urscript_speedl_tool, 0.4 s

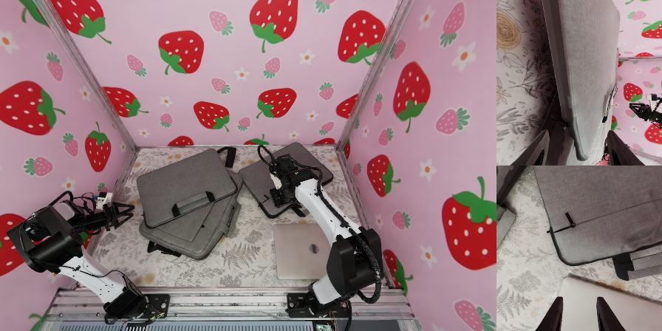R 110 729 419, -9 95 29, 95 -1 32, 35. L -496 785 404, 72 44 53, 44 -89 13, 57. Camera 879, -2 78 63, 100 2 0

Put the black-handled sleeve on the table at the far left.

speedl(in_tool([0.000, 0.000, 0.000, 0.00, 0.00, 0.00]), a=5) # right
rq_move(156) # right
speedl(in_tool([0.022, -0.020, 0.023, -0.26, 0.29, -0.11]), a=5) # left
rq_move(94) # left
